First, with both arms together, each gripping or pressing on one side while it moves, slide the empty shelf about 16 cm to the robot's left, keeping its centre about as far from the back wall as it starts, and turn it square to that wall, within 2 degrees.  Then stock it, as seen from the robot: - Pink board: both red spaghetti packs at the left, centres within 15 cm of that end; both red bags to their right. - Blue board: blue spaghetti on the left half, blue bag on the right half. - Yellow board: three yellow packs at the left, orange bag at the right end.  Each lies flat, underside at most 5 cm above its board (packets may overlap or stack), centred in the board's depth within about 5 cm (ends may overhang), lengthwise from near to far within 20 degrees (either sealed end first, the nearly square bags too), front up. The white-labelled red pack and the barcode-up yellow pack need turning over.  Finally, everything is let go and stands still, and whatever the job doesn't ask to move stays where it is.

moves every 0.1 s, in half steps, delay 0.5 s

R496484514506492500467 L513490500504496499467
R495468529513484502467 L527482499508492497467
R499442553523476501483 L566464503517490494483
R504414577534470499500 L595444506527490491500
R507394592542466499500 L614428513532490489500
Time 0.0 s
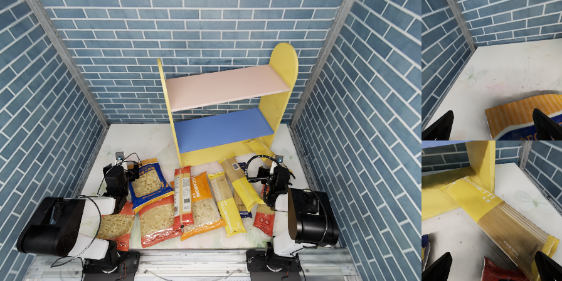C550 R578706378517546587598500481092 L400695378467532589594521528093

R508386594544462498500 L617420516535488486500
R507390590544462498500 L617418516537486484500
R507392584544462498500 L618418513536488482500
R506394580542462499500 L618422512536488482500
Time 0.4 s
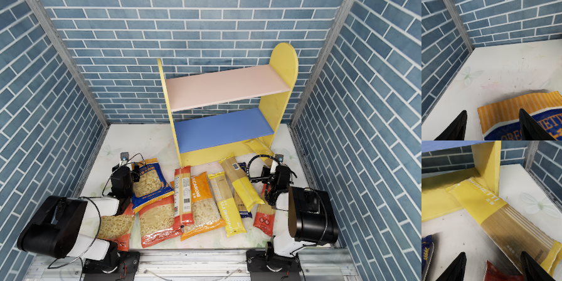C550 R578705381511544589599502487060 L408694378467531589594521527061

R507394578541462497500 L619424509534490482500
R508402575539466498500 L616434508530492484500
R508412569537468498500 L612440507527494485500
R510442549525478500500 L582462506520494489500
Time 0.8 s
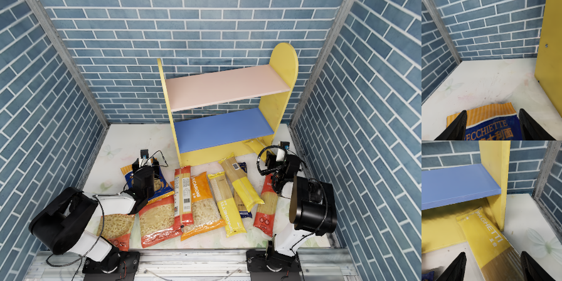C550 R581692396497528596600505502060 L432685380471520594595515526061

R511466532517488501500 L554480505511496494500
R507476515511494501500 L522492503506496498500
R507478508508496499500 L509490501
R506476506508498499500 L507488502
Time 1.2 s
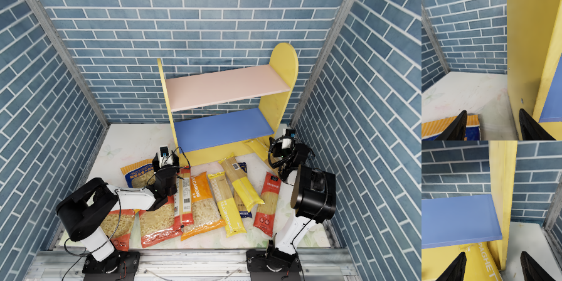C550 R584680409481511598598503518060 L454677382473508596596505526061

R509476508508500499500 L507488502
R511478507508500499500 L509488501
R511478507508502499500 L509490501
R510480505506502500500 L509492501
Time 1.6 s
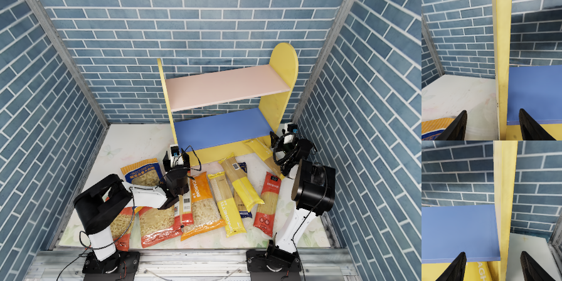C550 R584678414475506597597502525060 L463675383473503596596502527061

R505488503 L504496501
R503496501
hold
hold
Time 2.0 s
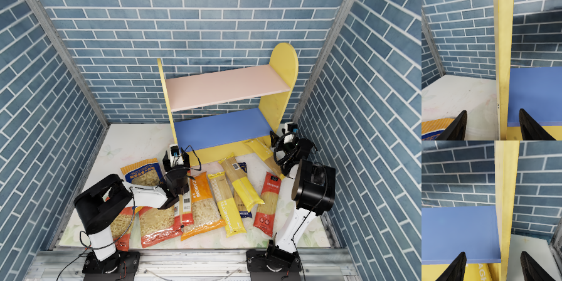C550 R585677414474504596597502526060 L463675383472503596596501528061

hold
hold
R499502511 L499502511
R499504522 L499502522
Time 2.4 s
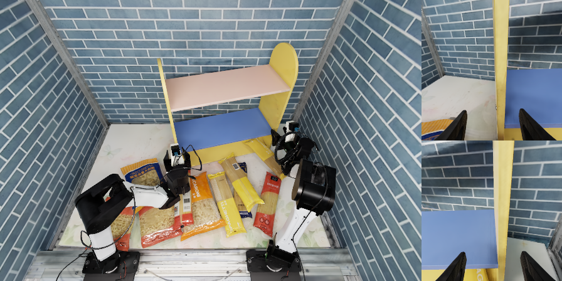C550 R585675415474502597597501526060 L464674383472502596596500528061

R497506541 L497506543
R492512553 L492508559
R492516558 L490510564
R484520554 L490510560
R483520539492500503500 L497508543
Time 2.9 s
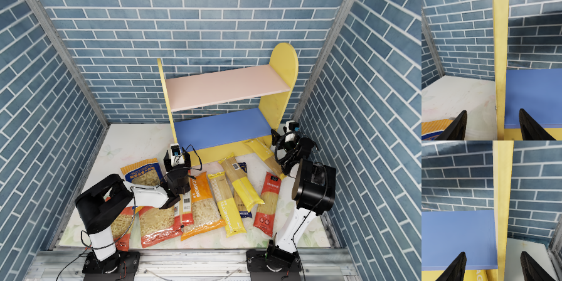C550 R586674416474502597597501526060 L464674383472502596596500528061

R488518527492502503500 L500508532499506503500
R490516516492502503460 L500508519497506503460
R492516509494502502460 L498508513497504503460
R489516506494500502460 L497506509499502503460
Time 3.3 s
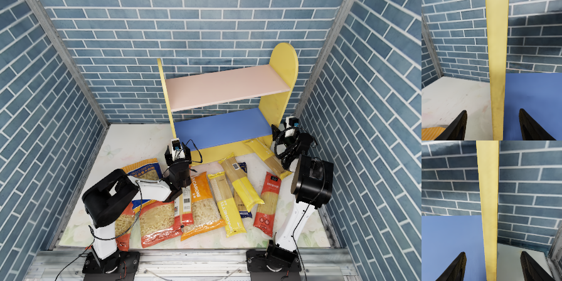C550 R587674424474499597597500526060 L463675391470502595595499530061

R489514506494500502479 L497504509499502503478
R497514505494504502490 L499506511497504503489
R497514505494504502489 L499506509497504503489
R497514505494502502489 L499506509497504503489
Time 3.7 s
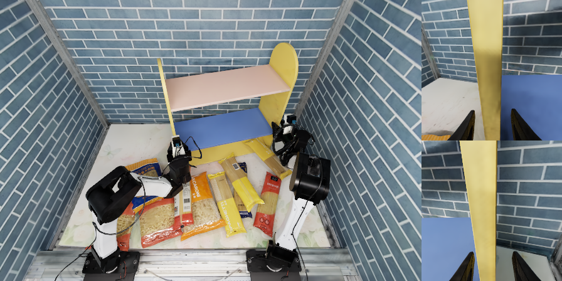C550 R586675427474500597597500526031 L463675395471501596596499529032

R497514505494502502490 L499506509
R499514504494502502490 L499506509
R499514504494502502490 L499506509
R497512505494502502490 L499506509
R499512503494502502490 L499504509
R499512503 L498506507
R496512499 L496504508497504505490
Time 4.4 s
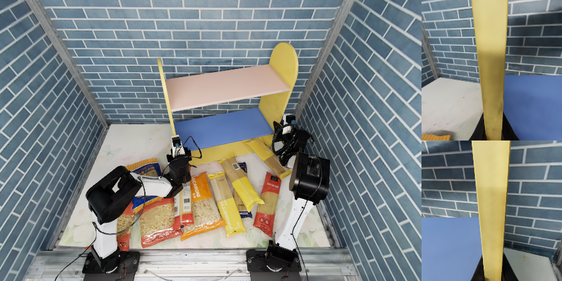C550 R585675428473500596596500527012 L463675395471501596596498529012

R493512498494502502490 L492506509497504505490
R485512494494504502490 L484506514497506505490
R478512490494506502490 L473506515497506505490
R467514484494508502490 L460506520497508505490
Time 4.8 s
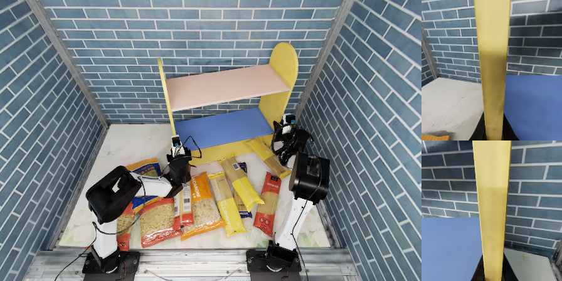C550 R585675428474500597597500526011 L463675395471501596596498529012

R458514476494510502490 L447506520496508506490
R446514471494512502490 L435506521496510506490
R436514471494510502490 L425506523495510504490
R428514473494510502490 L418508527495510504490
R423512477494510502490 L415508530495512504490
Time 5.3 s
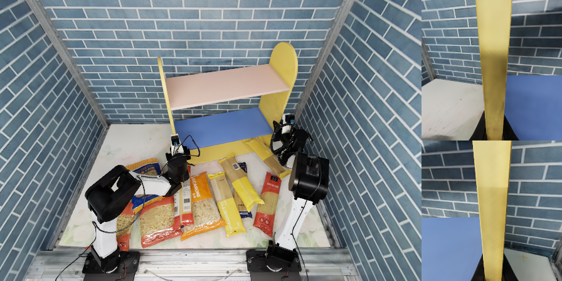C550 R585675428476500597597500524011 L462675397474501597597498526012

R418512481494512502490 L411508536495512504490
R415514484494512502490 L410508538495512504490
R436514485494506500490 L432510523495508504490
R437512489494506500490 L434510524495508504490
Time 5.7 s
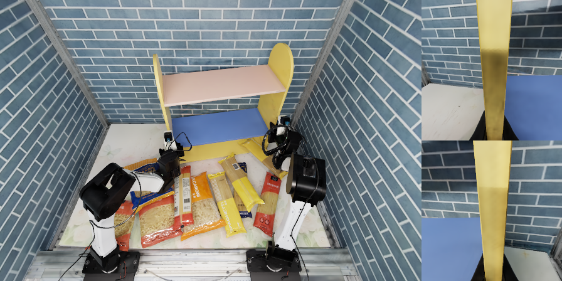C550 R580675426483499599599500517012 L455675403481501598598497519012

R437512489494508500490 L434510530494508502490
R450512489494506500490 L446510522494506502490
R441514488494506500490 L439510526494506502490
R439512487494506500490 L435510526494506502490
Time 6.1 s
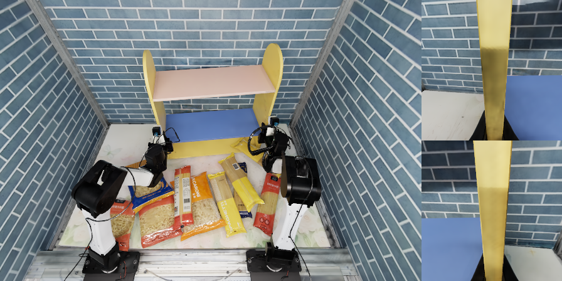C550 R569675425490499600600500510012 L443675411488501599599498512012

R432514480494508500490 L429510521494506502490
R428514473494506500490 L424510513494506502490
R430514462494504500490 L429510494496504501490
R438512453494502500490 L437512481
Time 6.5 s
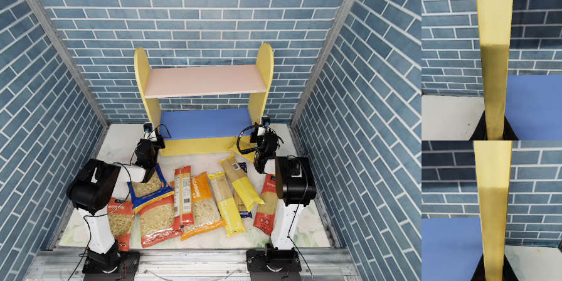C550 R561675425494499600600500506012 L435675416492501600600498508012

R455512458493500498490 L454510475
R460512454493498498490 L459512465
R461512454493496498490 L460512461494498502490
R461512452493496498490 L461512458494498502490
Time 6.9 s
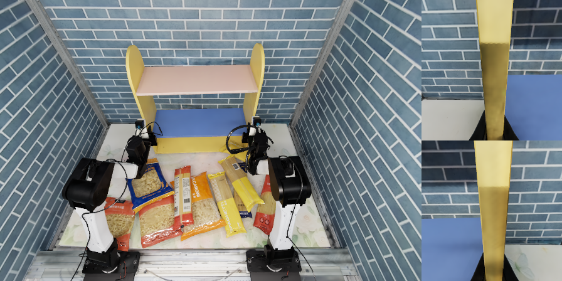C550 R552675424499499600600500501012 L426675420496502600600498504012

R465512459493496498490 L465512463494498500490
R470512461493496498490 L470510466
R475512462495496497490 L473510465494498500490
R474512460495494497490 L473510463494498500490
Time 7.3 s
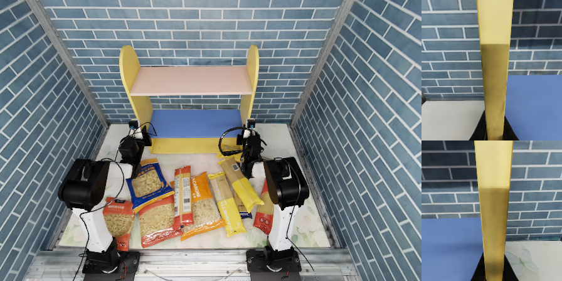C550 R547675420502499600600500498012 L420675419498501600600497502012

R474512458495494497490 L473510463
R477512463495496497490 L477510468
R480512465495496497490 L480510471
R482512466495496497490 L482510470
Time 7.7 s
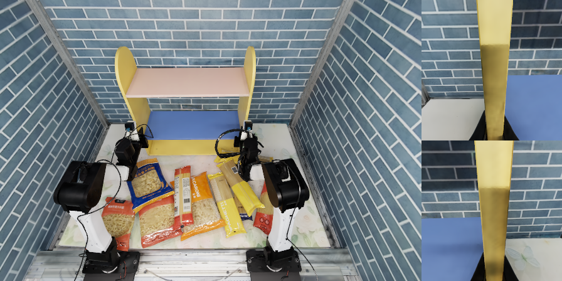C550 R544675418502500600600500498012 L417675417499501600600498501012

R483510468495496497490 L482510470
R484512470495494497490 L482510472
R486512471495496497490 L485510475
R487510473495496497490 L486510477
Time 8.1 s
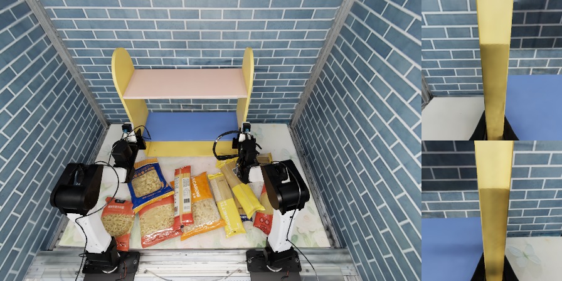C550 R542675415502500600600500498012 L415675414499502600600498501012

R487510473495496497490 L486510477
R487512473495494497490 L486510477
R487512473495496497490 L486510477
R487512473495496497490 L486510477
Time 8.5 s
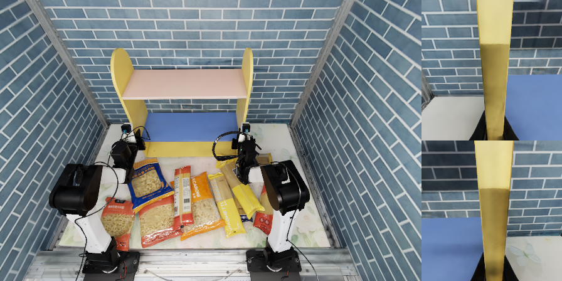C550 R541675415502500600600500498012 L415675414499502600600498501012

R487512473495496497539 L486510477496498501539
R487512473495496497539 L486510477496498501539
R487504475497494499528 L489506478497496499527
R501470491507496502500 L498480488
R506452500514498504500 L504468494510500499500
R503462501512498504500 L504476499508500497500
R503480501509498501500 L502490499
R503490501505498503500 L502496499
R504494501 L499498498
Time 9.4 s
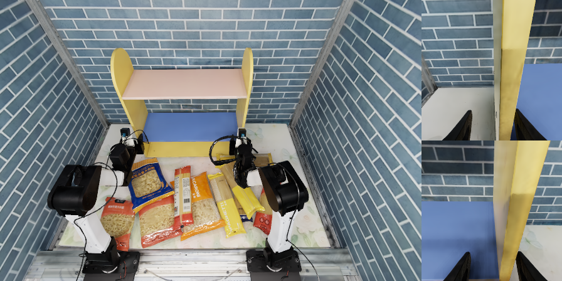C550 R538682411501508600600497500049 L412680411498508600600499502049

R505504484500500500500 L500502487
R504512469 L501508477500498500500
R506518435495502497500 L501508453
R503518413495504497500 L503500438500500500500
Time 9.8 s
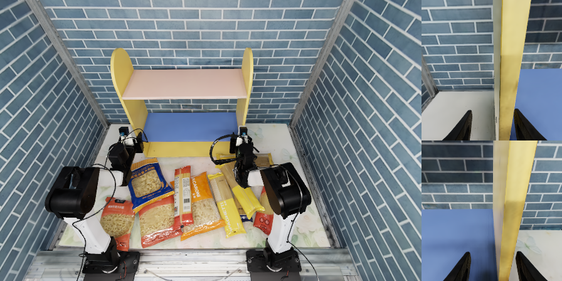C550 R538677411500504600600498500049 L412677410498505600600499502049

R490522400484510495500 L507492426504504505500
R473528399476512491500 L510488423503506509500
R448544401457516485540 L515494419503514522526
R438568401440520478540 L518500416502522533526
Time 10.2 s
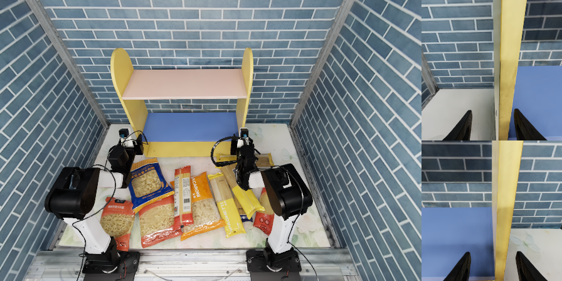C550 R540679407500505600600498500049 L412679408498506600600499503049

R425580401430520475524 L524508412501532548514
R422578404428522473500 L522512408500538557500
R420570406427520476500 L520518407497542562500
R420566404427518476500 L523530404494546565500
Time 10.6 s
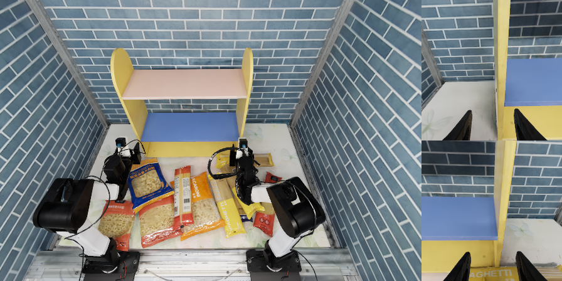C550 R536679392501510599600496500059 L412680395498507600600501502055

R417572408424514475500 L527542403488548565500
R414578406423510471500 L529554398483548564500
R414572406425508470500 L531554395484548560500
R410564408425504472500 L531556391482550559500
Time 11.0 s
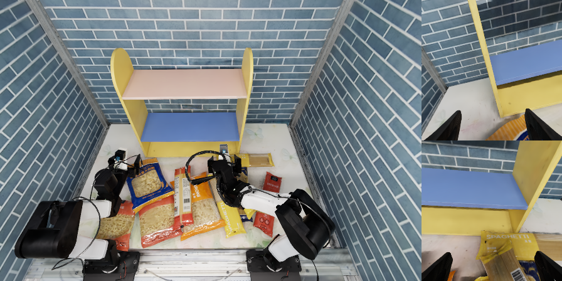C550 R516682378501535594600492502092 L414678380509506599597521490074

R415564410430502473500 L529554396482544554500
R421566414433502470500 L527548398483540550500
R454576431447502467500 L520534428487528536500
R482582447461500465500 L510516454489518525500
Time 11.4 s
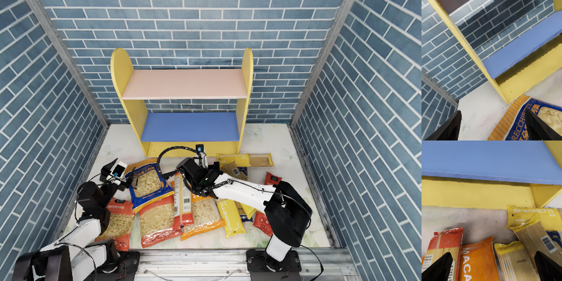C550 R494683368502561579600491504092 L414674364524506597582552477074

R520570458472502467500 L511516475489514510500
R528548470480502473500 L510512486488510502500
R526530477487500479500 L510508492489508497500
R521522480492500482500 L509504495491506497500
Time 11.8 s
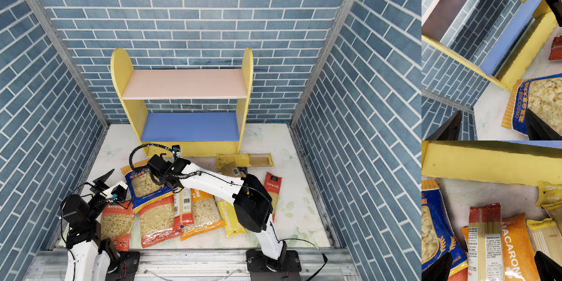C550 R471686360502580560599492509092 L414673349533510594557577471074

R520524483492500482500 L507500496492506496500
R520524483492500482500 L507500496494506496500
R516522486494498483500 L506500498494504496500
R515518487496498487500 L502502499494502496500
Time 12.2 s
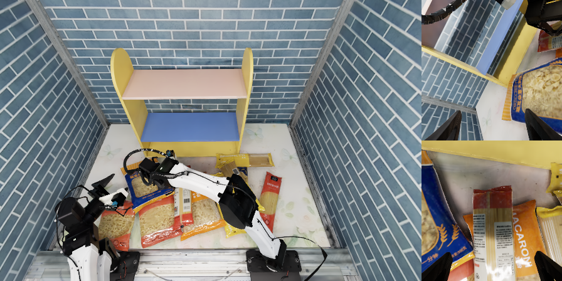C550 R469693357508586551599486509092 L414675346536515592549581468074

R512510492497500491500
R508504497
R504502501
hold
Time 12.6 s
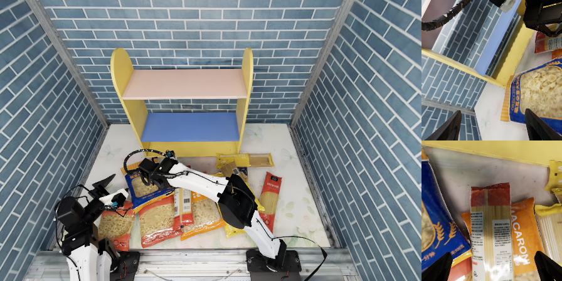C550 R470694356510587549598483509092 L415675345538516591548581466074

R499496504
R499496504
R499496504
R499498504
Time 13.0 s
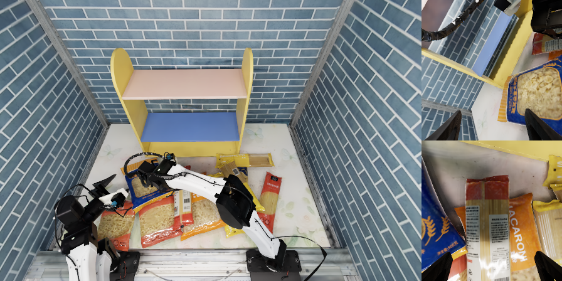C550 R471695354514587547597479510092 L416675345539518590549579463074

hold
hold
hold
hold
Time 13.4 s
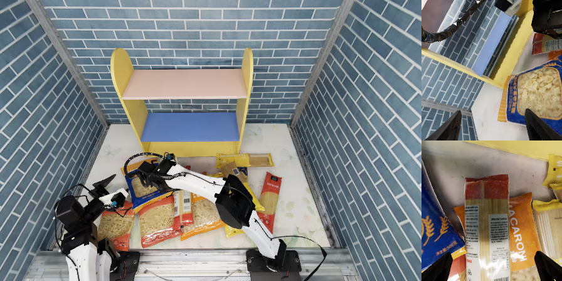C550 R471695354514587547597478510092 L416675345539518590549579463074

R497508497494500502500
R494518489485500505500
R489540487477502506500
R485562482469502508500
R494578487475504506500
R504582492482504504500
R508572493489502504500
R506560494491500503500
R503544497493500504500
R500536500493500504500
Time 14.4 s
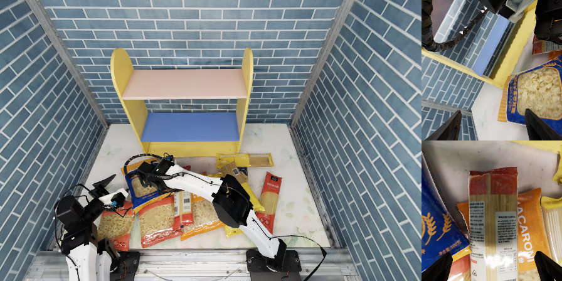C550 R470700353514590541597480511092 L416675345539518590549579463074

R498534501494500506500
R500532500494500506500
R499528498493500504500
R499520498493500504500
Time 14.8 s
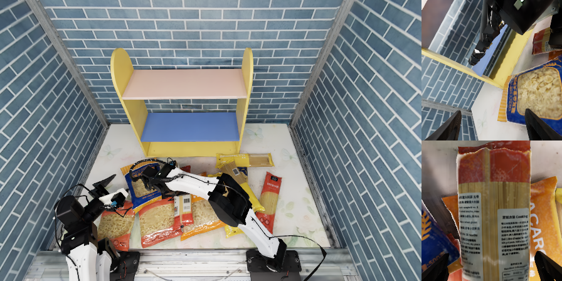C550 R472709352516591538597479511092 L416675345539518590549579463074

R497514499493500504460
R497512499493500504460
R497512497493500504460
R497510499493500504460
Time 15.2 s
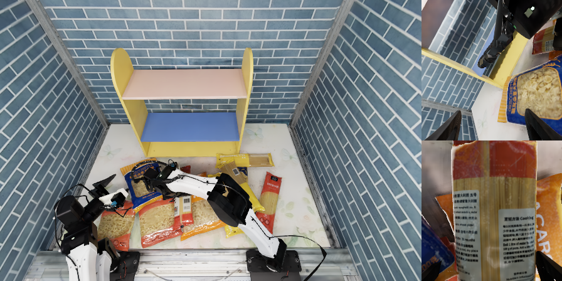C550 R472712352516591538597479511092 L416675345539518590549579463074

R499506496493500504460
R499504496493500504490
R499492496492500503490 L498502501500498500500
R498480494492502503490 L495502504498494501500
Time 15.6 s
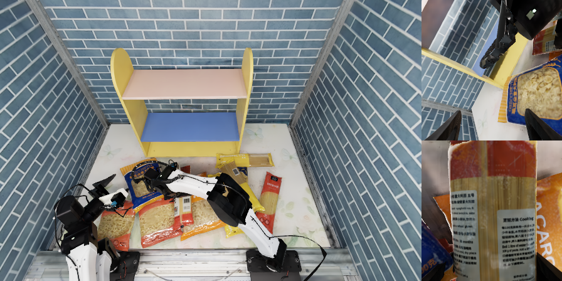C550 R472712352515591538597479511082 L416675345539518590549579464074

R506458498491508505490 L503488509500490506500
R516434499491514505490 L511472515504484513500
R552414506490530509490 L548428518514486523500
R589400515492544513490 L572398520522484528500
R630390518493558517490 L591396514525488532500
R654368519494564521490 L589410513525482532500
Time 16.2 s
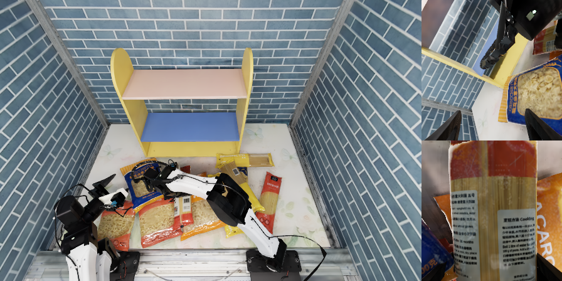C550 R472712352516592537597479511081 L415675345538518591549579464074

R657354517497566524490 L586454505525478532500
R652358513500564525490 L592474497531480530500
R634380504499556523490 L594496477536482526500
R621400496496548520490 L596506464538484519500
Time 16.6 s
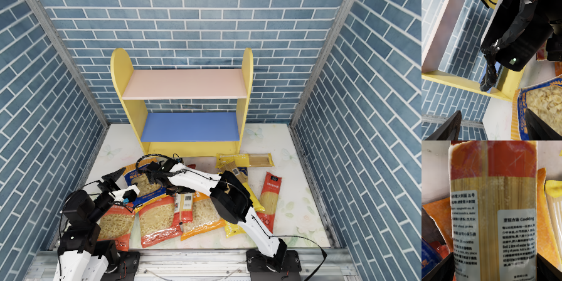C550 R478707354520593530598480497081 L431662346544513589537587469074

R583424489497532516490 L600524452533486516500
R554440486499520515490 L604524446528490514500
R522452484500510513490 L591514451524490509500
R506456485504504513490 L582508454518492504500
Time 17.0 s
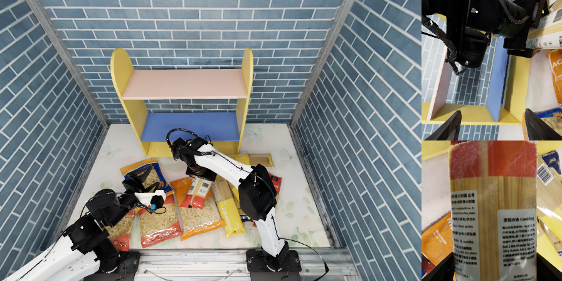C550 R501689361520595524592490463081 L456657342551513585519595474074

R499458485504500513490 L554488467514494497500
R500458487506500513490 L539482479509496495500
R500458487506500513490 L514478491506494494500
R500458487506498513490 L503484497505494496500
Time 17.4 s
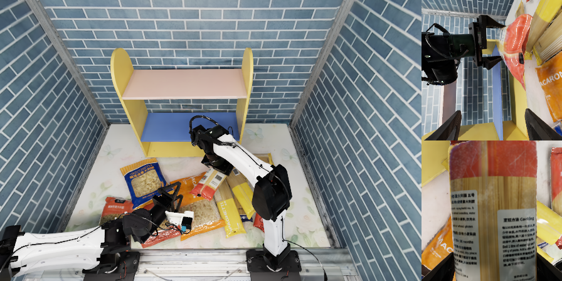C550 R515682363521596518584492446081 L479668331554513583498599485074

R501462489506498511490 L497486499505496496500
R501474491503500508490 L497486499503496497500
R501490496 L499488498
L499490498
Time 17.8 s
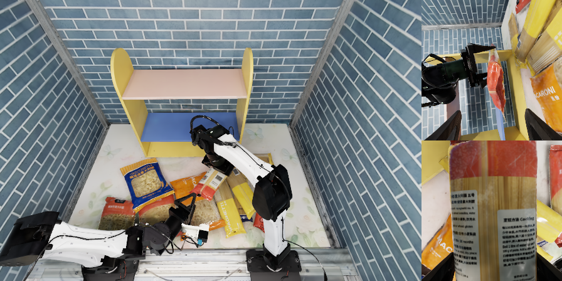C550 R515682363521596517583492446081 L489672326555512583493599490074

R497504505 L499492498
R498502507 L499494498
R498502507
R498504507
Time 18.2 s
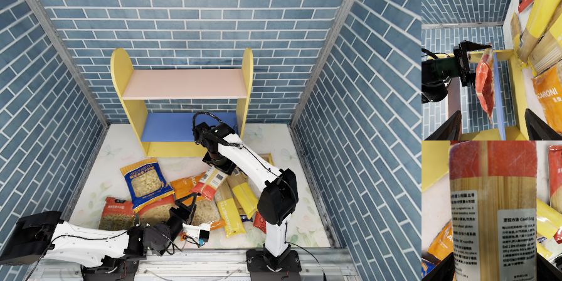C550 R516676361516597520584498445081 L490671326554511584494599491074

R499506504
R499506504
R499506503
R499506503 L515492512501504497500
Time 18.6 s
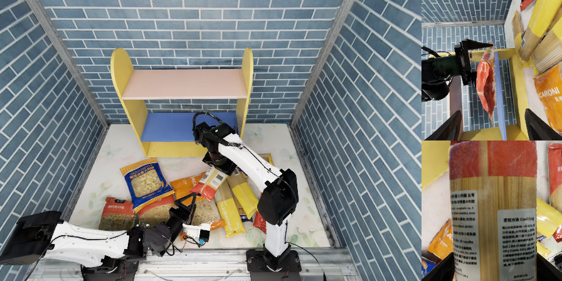C550 R515676361515597520584498445081 L489670325553510584495600492074

R499508503 L529486524500508494500
R499506503 L551486553500508494500
R500504500 L564490580501508496500
L569502593499508498500
L566510592498508501500
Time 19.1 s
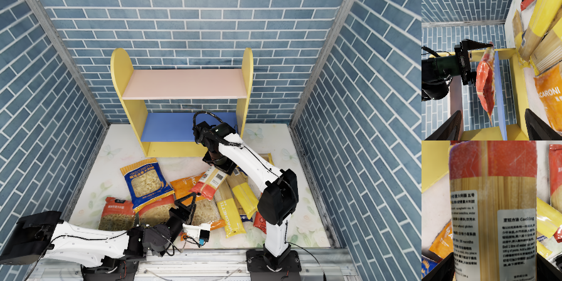C550 R515675361515597520584498445081 L490670325553509584495600492074

L549514566497508503500
L535516543497506503500
L516514516499506503460
L506514504499504503460
